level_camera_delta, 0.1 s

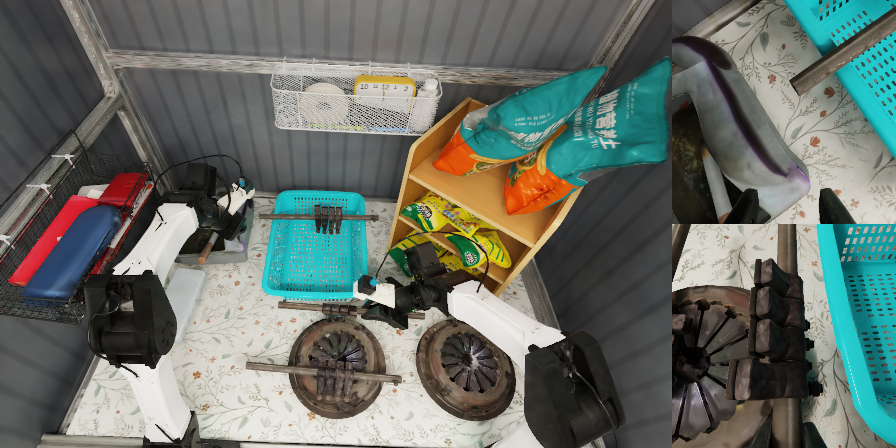R 86 749 337, -73 68 4, 7 2 100, 16. L -247 712 562, 19 85 49, 83 12 -55, 35. Camera 871, 2 78 62, 100 -2 0

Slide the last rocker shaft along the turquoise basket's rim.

R500500500500500500484 L540488508515530498501
